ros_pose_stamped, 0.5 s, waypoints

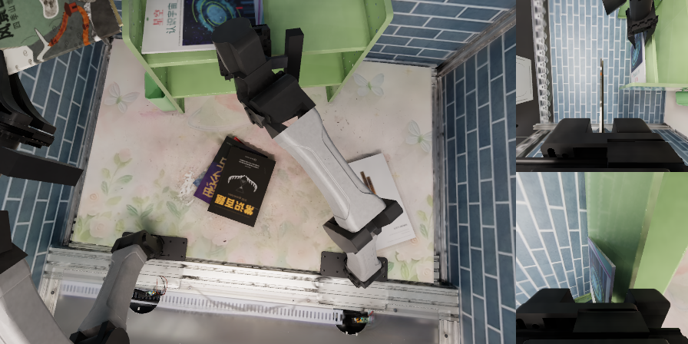R 481 115 312, 86 25 -44, -43 -8 -90, 30. L 305 360 466, 96 -26 -2, -2 -1 -100, 6. Camera 144 1 756, 15 1 -99, 9 -100 0
right_pose: {position: {x: 0.4806, y: 0.1146, z: 0.3122}, orientation: {x: -0.668, y: 0.522, z: -0.310, w: 0.431}}
right_gripper: {position: 0.0302}
left_pose: {position: {x: 0.3048, y: 0.3598, z: 0.4656}, orientation: {x: -0.437, y: 0.563, z: -0.562, w: 0.420}}
left_gripper: {position: 0.0063}

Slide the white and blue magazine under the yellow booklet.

right_pose: {position: {x: 0.4178, y: 0.0971, z: 0.3051}, orientation: {x: -0.684, y: 0.541, z: -0.286, w: 0.396}}
right_gripper: {position: 0.0361}
left_pose: {position: {x: 0.3048, y: 0.3598, z: 0.4658}, orientation: {x: -0.437, y: 0.563, z: -0.562, w: 0.420}}
left_gripper: {position: 0.0000}
